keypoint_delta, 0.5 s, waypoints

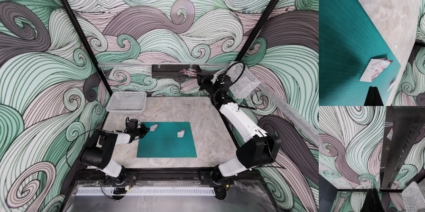R 256 369 576, -34 -2 94, -2 100 2, 1. L -87 760 385, 61 63 48, 48 -78 40, 0. Camera 800, 0 76 65, 100 0 0

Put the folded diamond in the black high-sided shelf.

R499490509512514505512505504 L501501502500500501500500500
